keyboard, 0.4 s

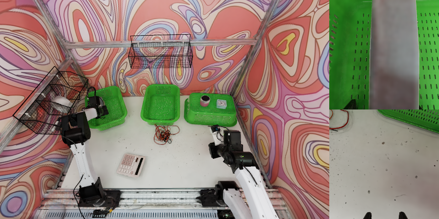R 230 706 342, -15 77 62, 97 -1 25, 27. L -506 827 692, -27 74 61, 92 1 39, 53. Camera 853, -3 76 65, 100 3 0

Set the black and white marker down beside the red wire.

R> x1 L> d41 r64 s46 i2 e4 x8
